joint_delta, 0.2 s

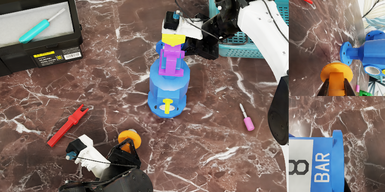R joints 14 135 122 -64 -32 -67, 468 -93 97, 4 56 -83, 100 -10 -2, 9. L joints -69 85 32 5 -45 -108, 226 49 84, 82 -18 -54, 42 -45 79, 22. Camera 7 -2 857, 41 1 -91, 0 -100 -1

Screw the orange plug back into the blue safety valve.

R496503507493502499491 L416594464854311436478
